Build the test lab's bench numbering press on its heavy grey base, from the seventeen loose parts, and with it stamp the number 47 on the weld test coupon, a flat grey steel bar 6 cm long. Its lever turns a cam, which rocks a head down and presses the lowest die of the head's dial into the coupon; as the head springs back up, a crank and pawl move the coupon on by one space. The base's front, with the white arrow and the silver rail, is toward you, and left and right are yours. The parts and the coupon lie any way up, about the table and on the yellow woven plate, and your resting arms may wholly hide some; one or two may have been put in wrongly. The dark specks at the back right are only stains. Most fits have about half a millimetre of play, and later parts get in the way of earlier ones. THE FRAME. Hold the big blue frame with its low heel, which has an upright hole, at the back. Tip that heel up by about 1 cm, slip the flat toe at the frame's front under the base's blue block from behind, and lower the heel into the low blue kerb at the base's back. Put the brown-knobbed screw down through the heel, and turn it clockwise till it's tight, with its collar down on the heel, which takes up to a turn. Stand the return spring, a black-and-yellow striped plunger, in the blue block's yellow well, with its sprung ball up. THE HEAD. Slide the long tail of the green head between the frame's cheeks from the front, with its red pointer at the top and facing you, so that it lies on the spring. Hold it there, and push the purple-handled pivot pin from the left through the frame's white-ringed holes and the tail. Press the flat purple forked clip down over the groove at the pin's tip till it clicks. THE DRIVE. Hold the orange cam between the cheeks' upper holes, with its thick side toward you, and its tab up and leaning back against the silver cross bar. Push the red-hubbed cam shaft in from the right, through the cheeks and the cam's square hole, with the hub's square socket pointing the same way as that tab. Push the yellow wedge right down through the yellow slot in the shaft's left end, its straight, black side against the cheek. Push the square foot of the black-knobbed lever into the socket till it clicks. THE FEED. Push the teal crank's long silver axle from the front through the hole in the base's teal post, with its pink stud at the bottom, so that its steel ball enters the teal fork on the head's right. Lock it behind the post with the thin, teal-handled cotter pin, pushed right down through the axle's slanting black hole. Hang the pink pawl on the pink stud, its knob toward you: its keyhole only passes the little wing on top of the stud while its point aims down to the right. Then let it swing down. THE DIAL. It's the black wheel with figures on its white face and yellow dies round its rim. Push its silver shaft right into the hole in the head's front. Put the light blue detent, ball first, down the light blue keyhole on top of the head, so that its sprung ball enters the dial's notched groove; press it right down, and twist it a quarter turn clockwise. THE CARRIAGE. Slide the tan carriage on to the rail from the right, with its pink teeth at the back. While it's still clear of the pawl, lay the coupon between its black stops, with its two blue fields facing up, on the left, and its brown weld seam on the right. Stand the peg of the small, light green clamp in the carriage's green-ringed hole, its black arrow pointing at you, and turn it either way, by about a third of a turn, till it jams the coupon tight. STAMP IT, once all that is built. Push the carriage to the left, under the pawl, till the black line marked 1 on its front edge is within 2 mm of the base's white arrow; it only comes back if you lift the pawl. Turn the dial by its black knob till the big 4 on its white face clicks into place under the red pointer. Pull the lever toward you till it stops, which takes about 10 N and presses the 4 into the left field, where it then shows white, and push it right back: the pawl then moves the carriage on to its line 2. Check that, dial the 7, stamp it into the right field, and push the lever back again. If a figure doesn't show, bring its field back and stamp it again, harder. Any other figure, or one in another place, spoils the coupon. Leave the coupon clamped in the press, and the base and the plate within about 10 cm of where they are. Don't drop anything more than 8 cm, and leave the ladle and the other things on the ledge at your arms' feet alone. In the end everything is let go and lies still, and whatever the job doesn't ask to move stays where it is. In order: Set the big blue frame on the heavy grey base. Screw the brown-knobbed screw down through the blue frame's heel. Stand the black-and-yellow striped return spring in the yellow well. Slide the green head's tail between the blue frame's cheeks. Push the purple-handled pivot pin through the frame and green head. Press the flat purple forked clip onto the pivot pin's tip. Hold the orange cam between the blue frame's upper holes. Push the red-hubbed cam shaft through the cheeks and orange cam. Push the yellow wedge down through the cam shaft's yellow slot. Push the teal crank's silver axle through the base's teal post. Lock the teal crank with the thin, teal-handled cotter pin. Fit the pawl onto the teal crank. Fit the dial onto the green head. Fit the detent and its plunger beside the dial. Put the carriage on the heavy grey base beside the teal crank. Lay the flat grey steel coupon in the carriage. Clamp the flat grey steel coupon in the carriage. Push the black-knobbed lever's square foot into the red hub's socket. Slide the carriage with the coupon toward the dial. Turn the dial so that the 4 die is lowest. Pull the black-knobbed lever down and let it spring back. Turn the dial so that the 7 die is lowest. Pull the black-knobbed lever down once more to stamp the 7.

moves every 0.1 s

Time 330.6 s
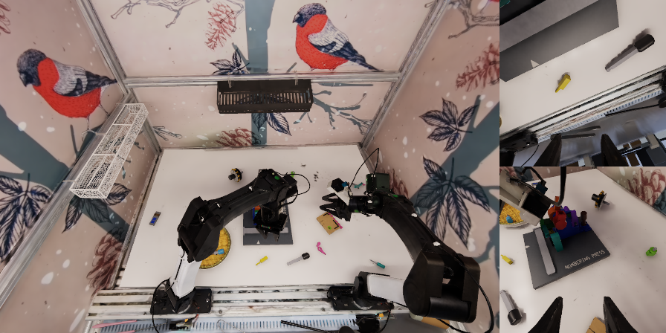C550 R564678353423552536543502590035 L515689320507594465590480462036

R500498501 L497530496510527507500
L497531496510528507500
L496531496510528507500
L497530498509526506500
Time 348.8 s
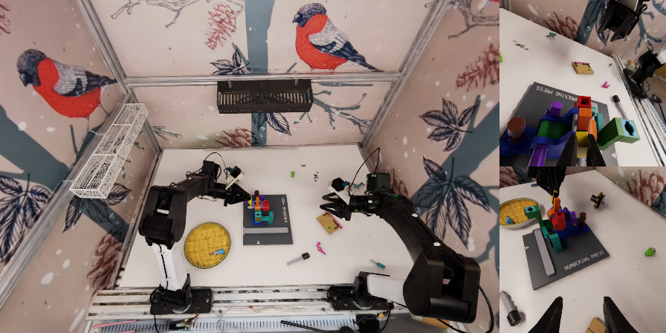C550 R564678353423552536544502590035 L498686363596526492503459409010

L501493502502500496500
L501495501502500497500
L501497501
hold
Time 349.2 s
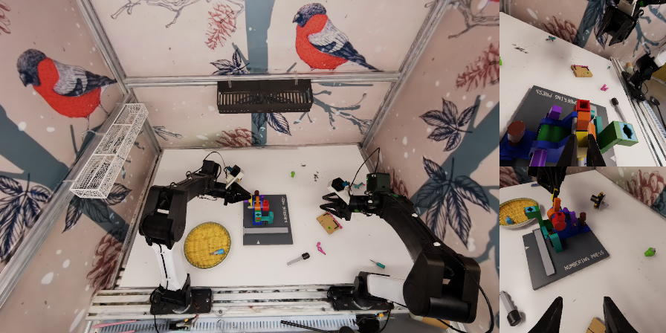C550 R564678353423552536544502590035 L498685363597524492502459409010

hold
hold
hold
hold
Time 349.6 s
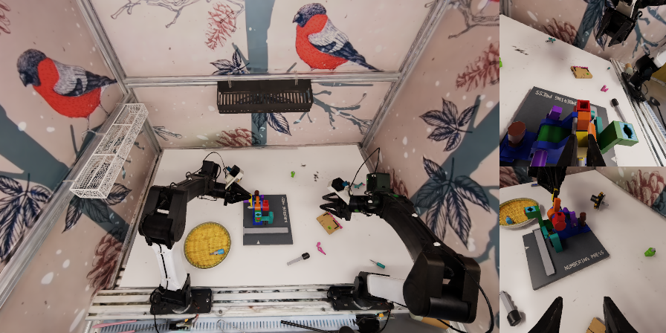C550 R564678353423552536544502590035 L498685363597522492502459409010

hold
hold
L500498499503500501500
L500498498506501501500
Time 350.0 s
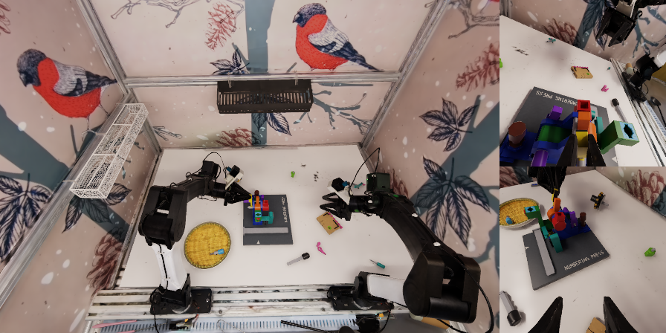C550 R564678353423552536544502590035 L498685364597522492502460409010

L500498497508501501500
L500498496510501501500
L500498497508501502500
L500499498505500502500
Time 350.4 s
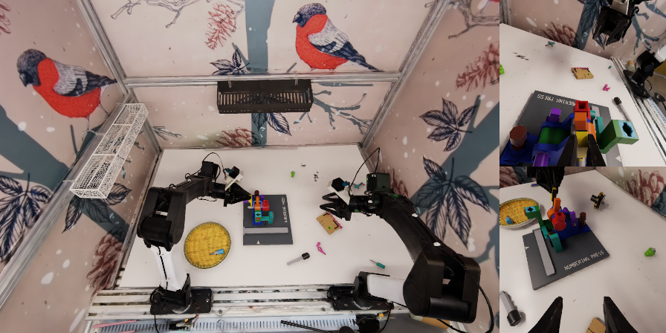C550 R564678353423552536544502590035 L498684363597522492500467406010

L500500499503500502500
hold
hold
L500502499501499504500
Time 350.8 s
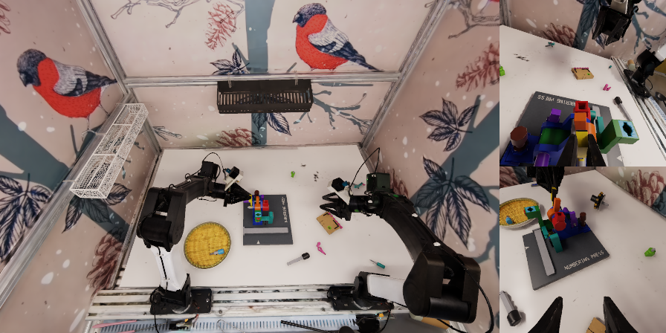C550 R564678353423552536544502590035 L498684363597522493500468405010

L500503498501499505500
L500503499500499504500
L500504499
L499504499
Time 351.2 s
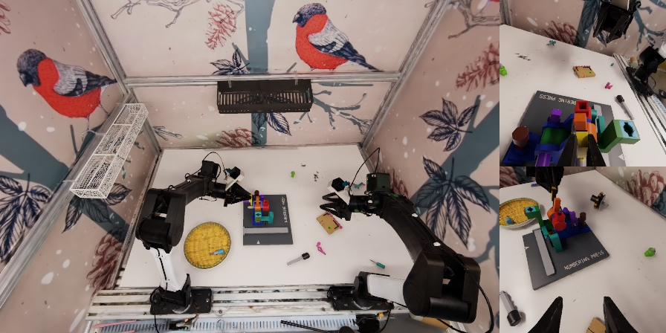C550 R564678353423552536544502590035 L499684363597525493501470405010

L499504499
L499504499
L499503499
L499503499
L499502499
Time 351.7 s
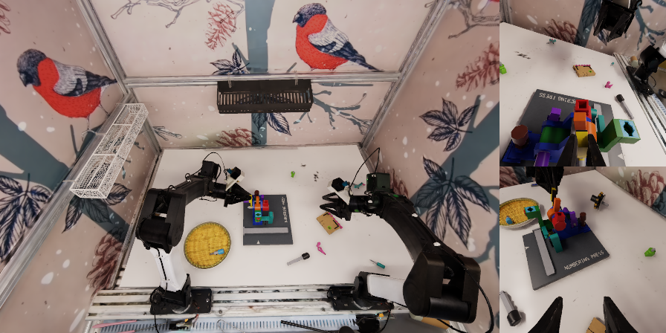C550 R564678353423552536544502590035 L499684362596526493502469405010

L499502500
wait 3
L500500501499500499500
L500501502498500498500
L500501502
hold
hold
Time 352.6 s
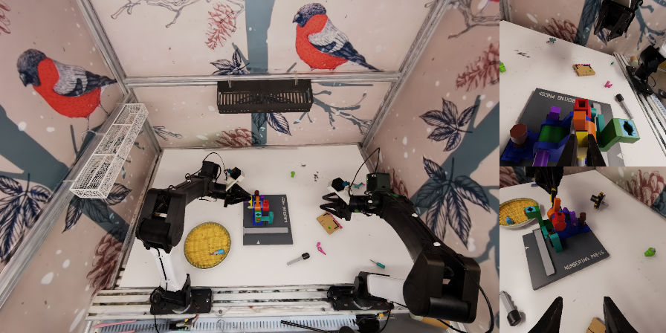C550 R564678353423552536544502590035 L498685362596526493502469405010

hold
hold
hold
hold
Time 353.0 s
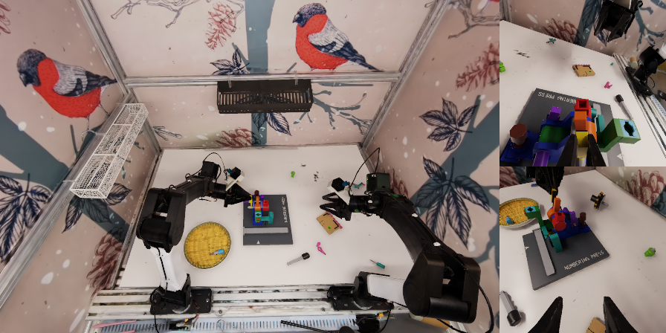C550 R564678353423552536544502590035 L499685362597525493502468405010

hold
hold
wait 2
L500501501
L499503502501500501500
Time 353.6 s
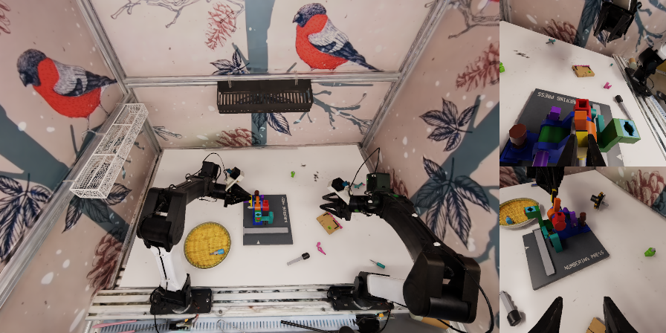C550 R564678353423552536544502590035 L498685362597524493501467406010

L499504501
L500505500
L500502500
hold
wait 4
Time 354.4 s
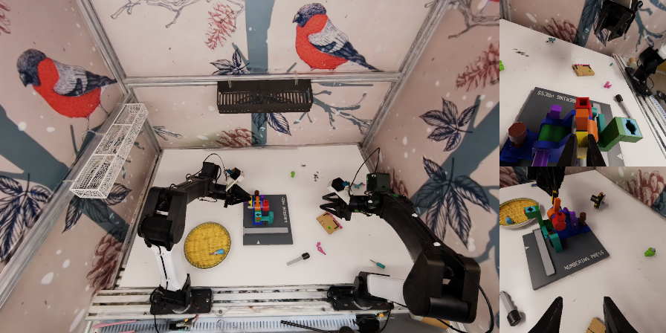C550 R564678353423552536544502590035 L498686362597524493501467406010

hold
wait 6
L500503500498500500500
L500505500496500500500
L501507499495501501500
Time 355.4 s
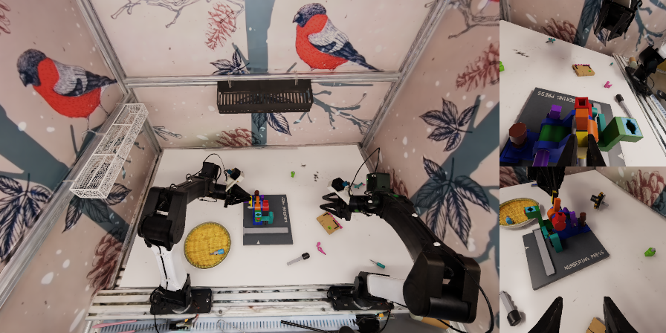C550 R564678353423552536544502590035 L498686362597524492501467406010

L501510498493501502500
L501512498493501502500
L501509498495500502500
L501506498
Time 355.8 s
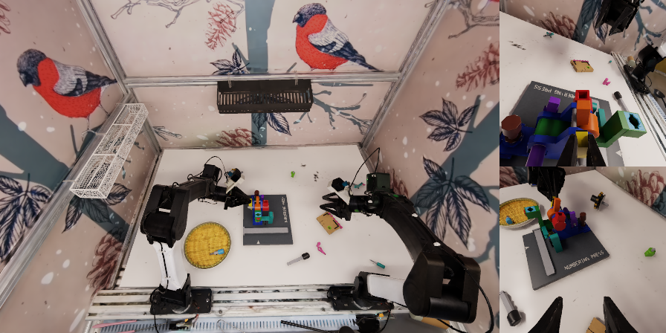C550 R564678353423552536544502590035 L498690362596525491500463407010

L501507498
L500509497
L500511496
L500510497
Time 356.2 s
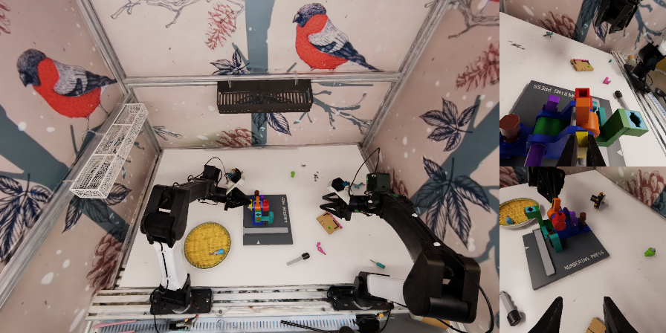C550 R564678353423552536544502590035 L499691361596525491500464407010

L500508498
L500508498497500501500
L500508498496500502500
L500508498496500502500
L500508498496500502500
L500508498496500502500
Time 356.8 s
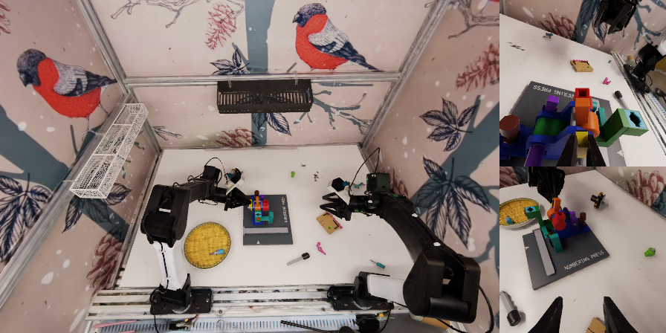C550 R564678353423552536544502590035 L499691361597524490500464407010

L500508498497500502500
L500508498497499502500
L500508498496499502500
R504499504497507498488 L500505499498500502490
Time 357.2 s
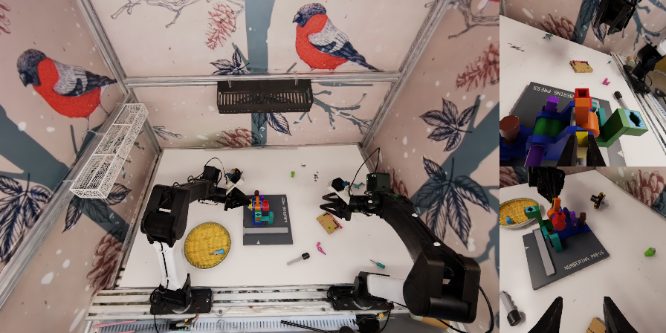C550 R564678353423552536544502590035 L499691361597523490499465407010

R508498507494514496488 L500503499499500501490
R513498511491520495493 L500503499499500501514
R516499514490524494500 L500503499499500502513
R520502518489526493500 L493501500499500501511
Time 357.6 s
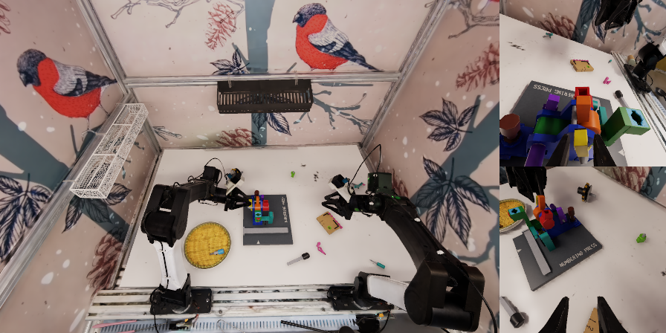C550 R567678355431559543558508581024 L498692361597524490499465406022

R522502520489527493500 L486496501
R525501524490527492500 L480491502
R527501525491527492500 L476487504
R528503526492526493500 L469481500502496502500
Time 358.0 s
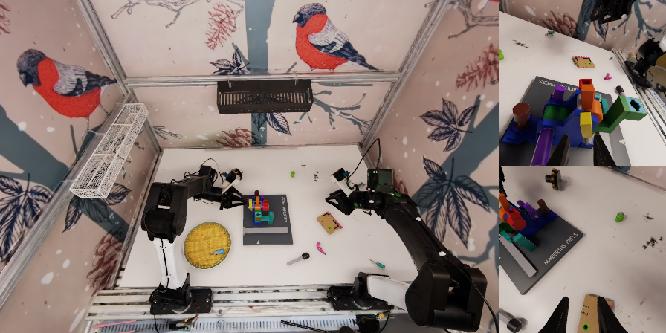C550 R573679359447568550575511565024 L493691363596525491500466406022

R527507524491525493500 L465477494504493504500
R523507521493521494500 L467476492505492505500
R524505522494521494500 L466470490509491507500
R526505523494522494500 L464470489510489509500
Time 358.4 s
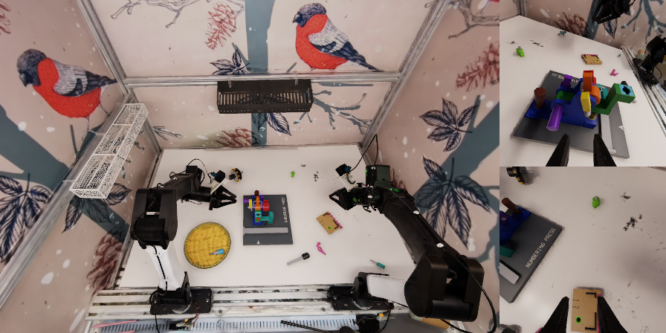C550 R579682363460576552587513548024 L482687362595531502511473404022

R523503522495519494500 L470477489507491508500
R524505522494520494500 L468479487507489509500
R526506523494521493500 L466481486507489510500
R522505519495518494500 L471485486505490508500
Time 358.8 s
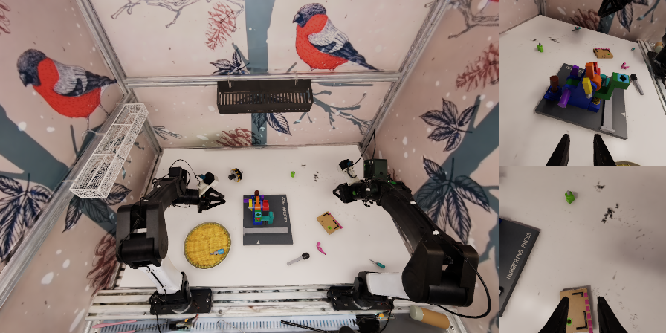C550 R585684369473581552594511532024 L471682359591539516524482405022

R525508520494520494500 L469483485507489509500
R528508521493522493500 L468486481507488511500
R532510525491524493500 L463488476507485513500
R534512525491526492500 L462487476508484514500
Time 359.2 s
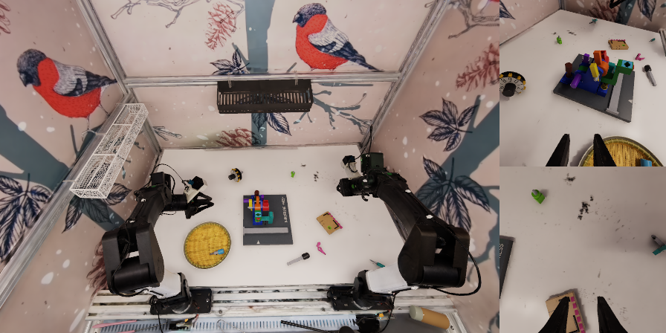C550 R592687374486586548599508514024 L460679354583546531539493408022

R534514523490527492500 L476491482505489510500
R535514522490527491500 L488496489502495506500
R535514521490528491500 L497499494499498502500
R535515520490528491500 L499499495
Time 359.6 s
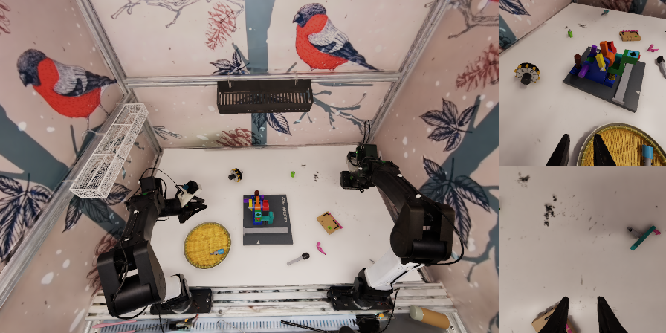C550 R600691382502592540599502490024 L456678351577550538544500410022

R535515517490528491500 L500498495
R534516515489528491500 L500497496
R532516513489528490500 L500497496
R532516512489528490500 L500496497
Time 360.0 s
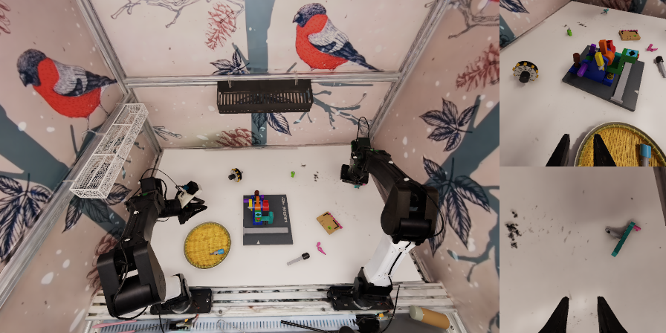C550 R607696388515595528594494467024 L456678351577551538545499411022

R531516508488528490500 L500496498
R529515505488527490500 L500498499
R524512499490521491500
R522511496490519492500
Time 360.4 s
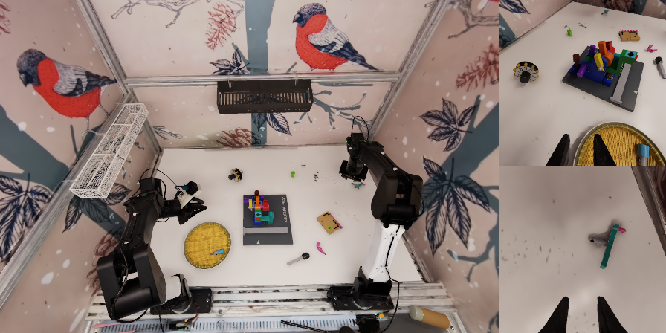C550 R612700393525596515585486450024 L456677350577551538545499411022

R520510495491518492500
R520509498492517492500
R517510495492515492500
R516509493491514492500
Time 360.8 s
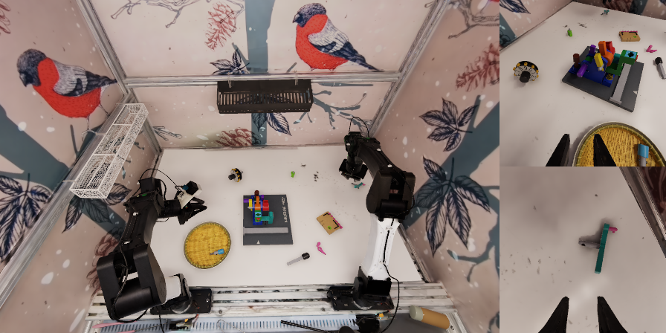C550 R614702394529596507577481440024 L456677350577551538545498411022

R516508494491514492500
R516509495491515492500
R516510493490515492500
R514509490491511493500
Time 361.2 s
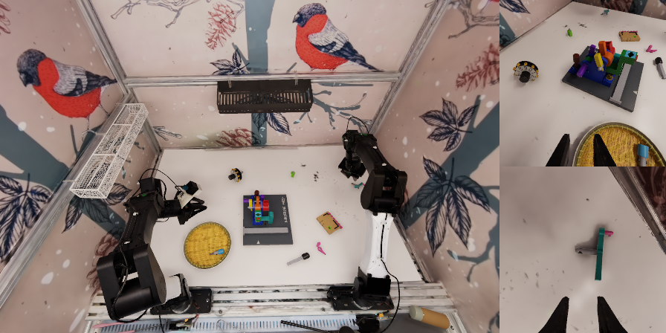C550 R616703397531595501571477433024 L456677350577551538545498411022

R512506487493508494500
R511503487494505494500
R511502490495504494500
R511502492496503494500
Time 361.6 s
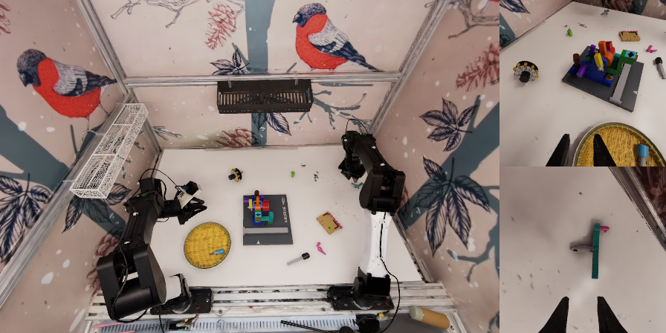C550 R616704395532595496567474430024 L456677350577551538545498411022

R511502493496502494500
R510502495497502495500
R507503497498501497500
R504503498
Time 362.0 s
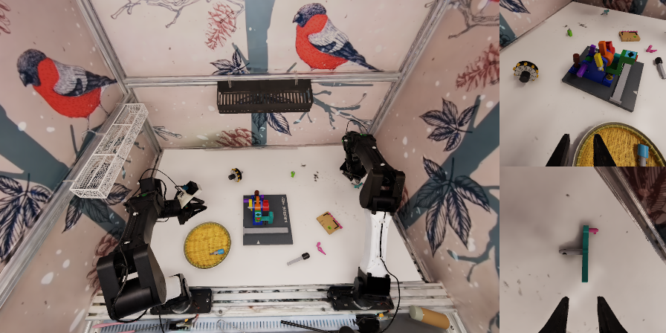C550 R619704394536593493565470430024 L456677350577551538545498411022

hold
hold
hold
hold
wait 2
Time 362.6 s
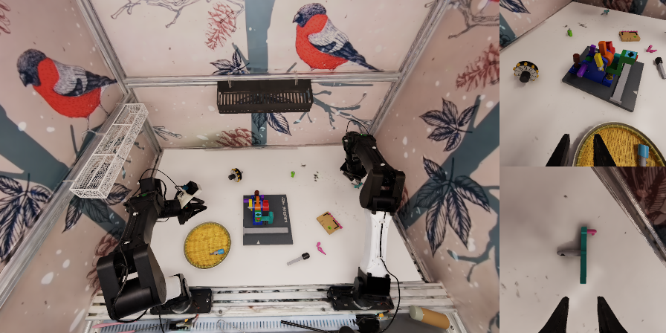C550 R619704393536593492564469430024 L456677350577551538545499411022

hold
hold
hold
R499499501
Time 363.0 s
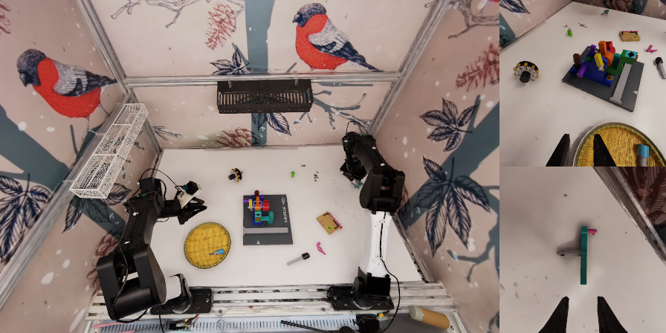C550 R619705393536593492564469430024 L456677350577551539545499411022

R499498501
R499498501
R499498500
R499498501
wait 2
R502505499499501500500
R504511499
R506516498498502501500
R508522497497503501500
R508524497497502501500
R506526496497501501500
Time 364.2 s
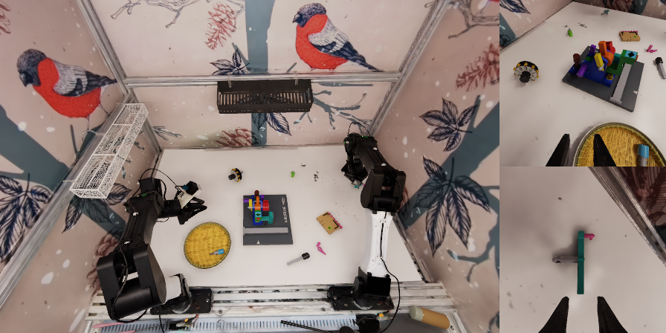C550 R622708393536593491563469429024 L456677350577551539545499411022

R505526496
R504524498
R505521500
R505520500
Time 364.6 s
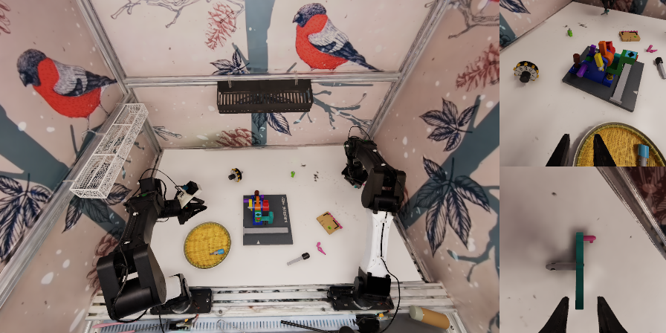C550 R623712392536593491562469428024 L456677350577551539545499411022

R503518499
R502515498
R500513498
R500512498
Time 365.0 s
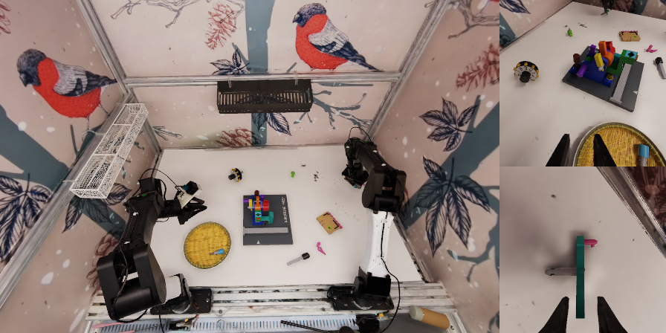C550 R623713393536593492562469428024 L456677350577551539545499411022

R500512498498500501477
R500512497498500501477
R500510497498500501492
R500510497498500501494
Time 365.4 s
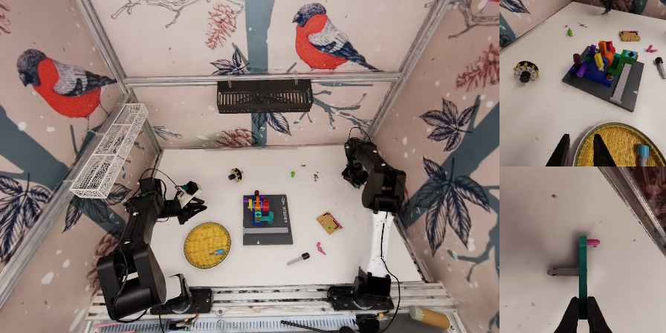C550 R623713393536593492562469428007 L456677350577551539545499411022

R500510496497500501494
R500510496497500501494
R499501496
R499492497
R499483497
R498474497
R499475498
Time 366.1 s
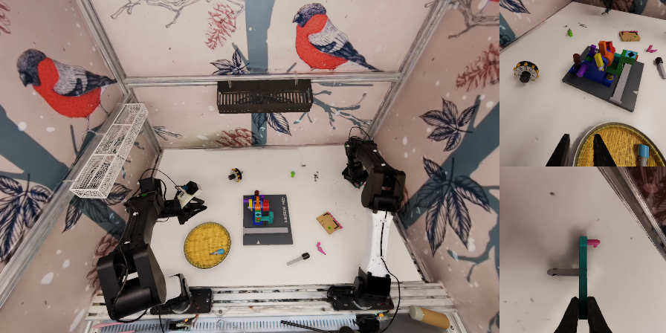C550 R623711392536593490563468429007 L456677350577551539545499411022

R499479499
R499486498
R499488499
R499488501
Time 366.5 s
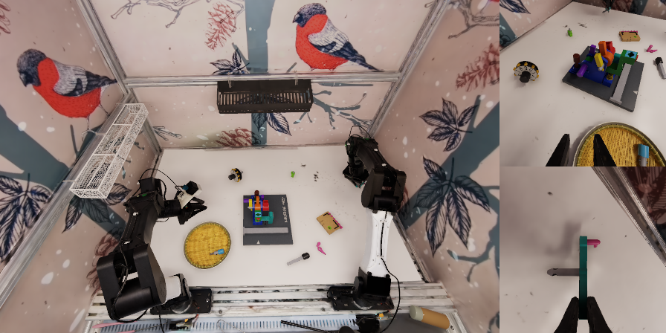C550 R623710392535593488563467429007 L456677350577551539545499411022

R500488502
R500490502
R500493501
R499495500
